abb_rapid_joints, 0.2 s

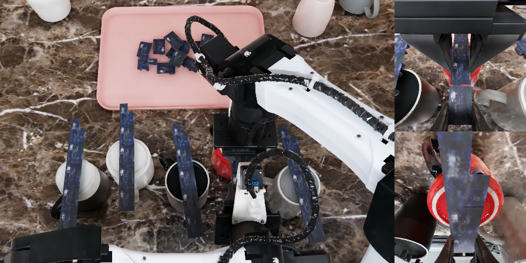R joints 38 107 87 -79 -7 37, 233 -93 109, -19 0 -98, 1 -100 -1, 25. L joints -86 122 91 -56 -56 -85, 169 -94 103, 83 3 -56, 3 -100 -1, 26. Camera 5 -9 787, 38 -1 -93, 1 -100 2
T_ROB_R: MoveAbsJ [38.3,107.2,87.4,-78.6,-6.7,37.3], vmax, fine, tool0;
T_ROB_R: g_MoveTo 25.5;
T_ROB_L: MoveAbsJ [-86.2,122.4,91.0,-55.8,-55.7,-85.4], vmax, fine, tool0;
T_ROB_L: g_MoveTo 25.5;

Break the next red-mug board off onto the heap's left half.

T_ROB_R: MoveAbsJ [38.3,106.7,87.9,-78.7,-5.6,37.1], vmax, fine, tool0;
T_ROB_R: g_MoveTo 0.0;
T_ROB_L: MoveAbsJ [-90.3,125.2,92.1,-63.7,-66.9,-96.3], vmax, fine, tool0;
T_ROB_L: g_MoveTo 0.0;
